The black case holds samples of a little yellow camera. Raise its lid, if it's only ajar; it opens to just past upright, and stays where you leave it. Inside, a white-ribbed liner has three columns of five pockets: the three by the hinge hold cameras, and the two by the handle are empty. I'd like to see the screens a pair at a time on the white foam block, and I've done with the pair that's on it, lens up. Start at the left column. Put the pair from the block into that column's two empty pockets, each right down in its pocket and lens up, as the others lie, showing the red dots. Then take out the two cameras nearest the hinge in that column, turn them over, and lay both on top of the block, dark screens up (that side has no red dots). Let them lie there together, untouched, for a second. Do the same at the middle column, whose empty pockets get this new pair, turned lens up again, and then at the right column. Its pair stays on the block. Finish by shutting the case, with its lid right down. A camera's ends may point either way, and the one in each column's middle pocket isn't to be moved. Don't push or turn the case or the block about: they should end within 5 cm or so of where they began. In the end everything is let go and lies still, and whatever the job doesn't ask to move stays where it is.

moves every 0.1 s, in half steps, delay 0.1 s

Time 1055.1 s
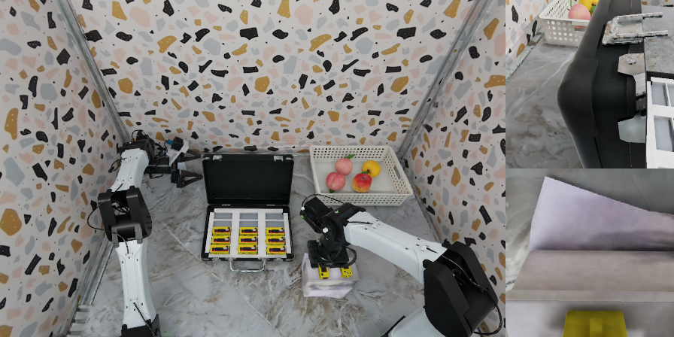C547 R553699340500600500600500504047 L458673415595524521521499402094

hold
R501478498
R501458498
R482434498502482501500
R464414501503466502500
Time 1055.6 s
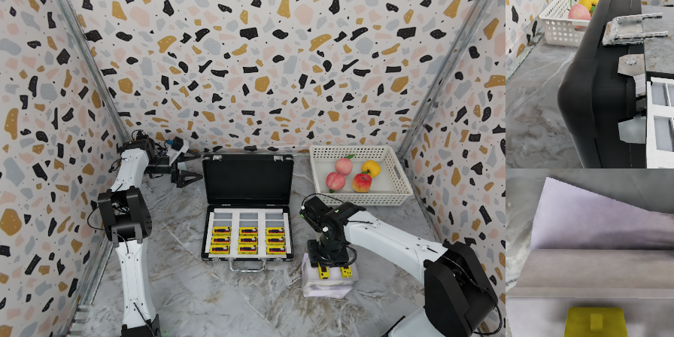C547 R553697340500600500600500504047 L458672415595524521521500402094

R442428494505442503482
R429452488504424500482
R425480483502414497490
R421492486503410495500
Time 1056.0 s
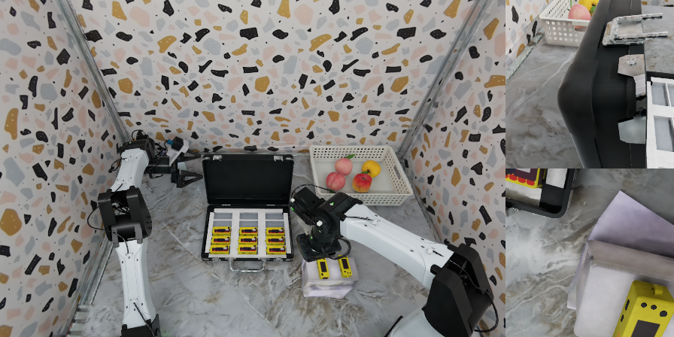C547 R543687340497600504595502531030 L458672415595524521521500402094

R419492494508408498500
R416490499509406501500
R413490502511406502500
R410494504511406505500
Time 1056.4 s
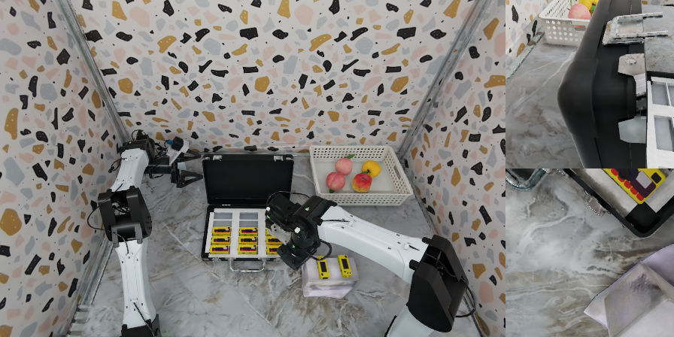C547 R530688337497600503572500570030 L458673415595524521521500402094

R409500506511408505500
R406504509511410505500 L498500499
R409516516510416506500
R413526518510422506500
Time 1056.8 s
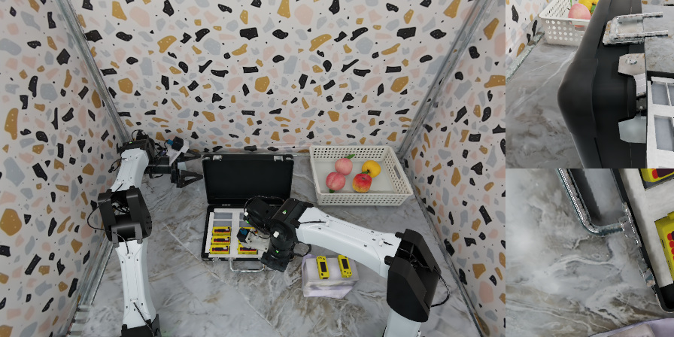C547 R517690338495600504535498594030 L458673415595524521521500402094

R428536521508440505500
R437540524507454507500
R450532523506470506500
R460524522505480508500 L498502499
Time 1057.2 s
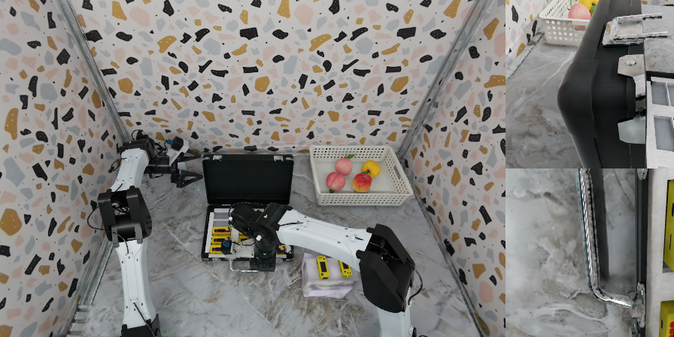C547 R509697340494600505508496600030 L458672415595524521521500402094

R469508516505488508500
R476496511505492508500
R481492507503494507500
R485490505501496506500
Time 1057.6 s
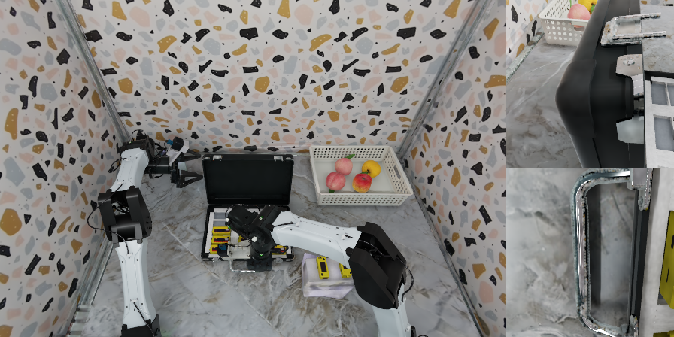C547 R506701342493600506502494600030 L458672415595524520521500402094

R485492505
R488492504
R489494502
R493496500
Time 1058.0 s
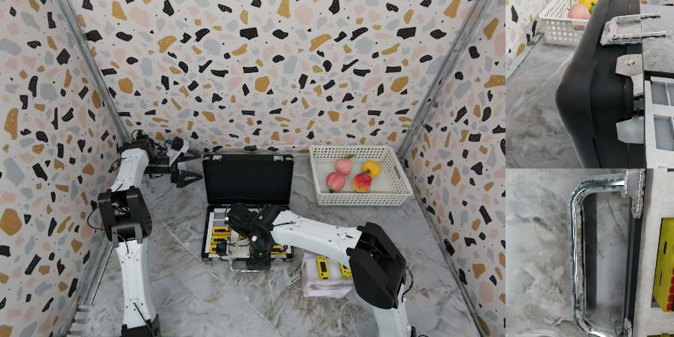C547 R505700343491599507501494600030 L458672415595524520521500402094

R496500500
R497500498
hold
hold
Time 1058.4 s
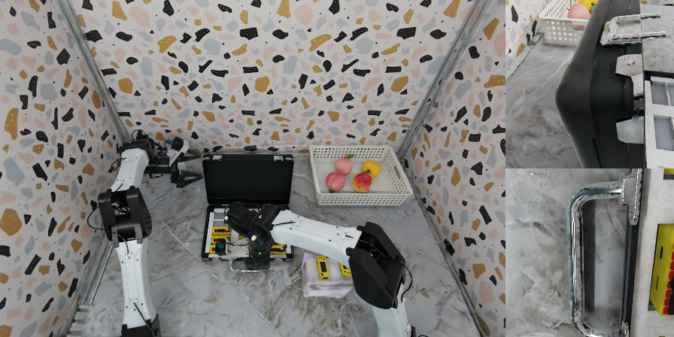C547 R504700343490599506501494600030 L458672415595524520521500402094

hold
hold
R489518502505502508500
R478538505511504516500
R485552502507504511500
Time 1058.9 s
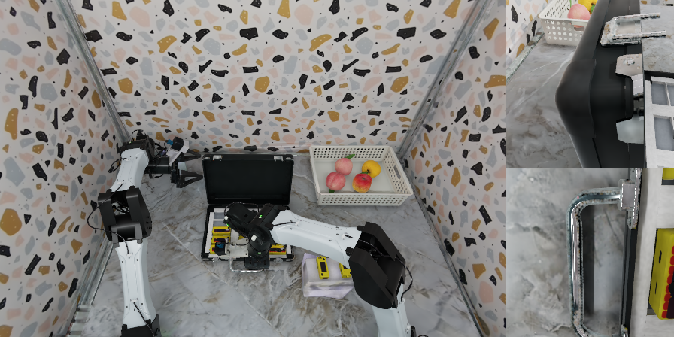C547 R503702343488599508501492600030 L458672415595524520521500402094

R492550497502502504500
R491528504502502501500
R497528501
R505534496496502495500
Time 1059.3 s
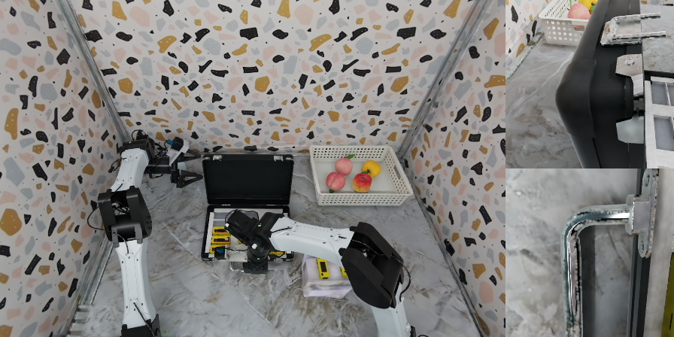C547 R502707343486599508501492600030 L458672415595524520521500402094

R507534493497502493500
R510536492495502492500
R513536491495502492500
R513528491495502492500 L507500500
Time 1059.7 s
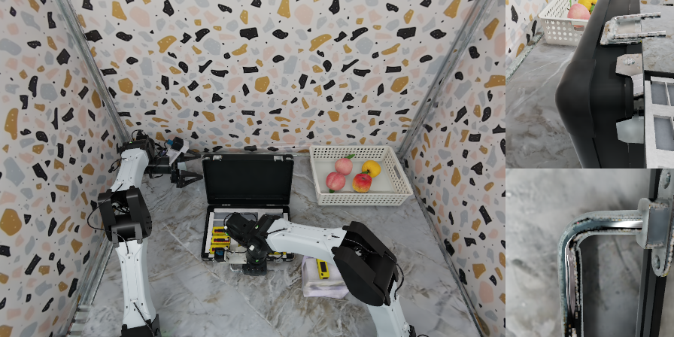C547 R502711343488599507501493600030 L458673415595524520521500402094

R511522490497502493500 L513500499
R510516492497502493500 L527496498
R510512492 L538482500
R509510494 L547462501511500502500
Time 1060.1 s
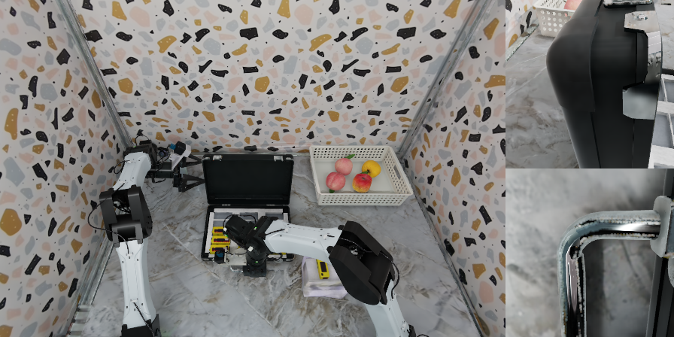C547 R503714343490599506501494600030 L460679413595524519521493402094

R509508494 L546442506517500503500
R509508494 L539436510519498503500
R509508494 L531444510517496503500
R509508494 L524452511515496502500
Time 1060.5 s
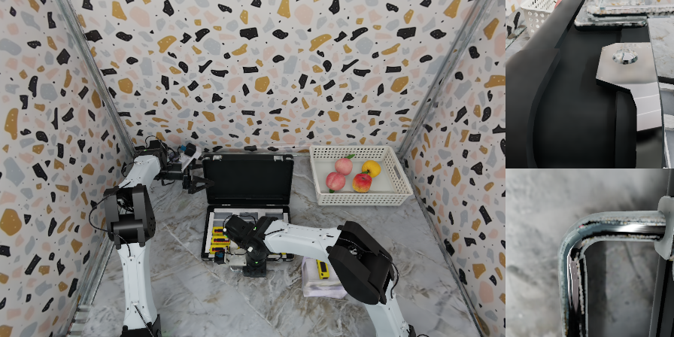C547 R503714343490599506501494600030 L468679412595525517519493402094

R510508495 L521456511514496504500
R509508496499502497470 L517454511515498502500
R508506498499502497470 L515452507513498501500
R502502504502500501488 L508448491513498501500
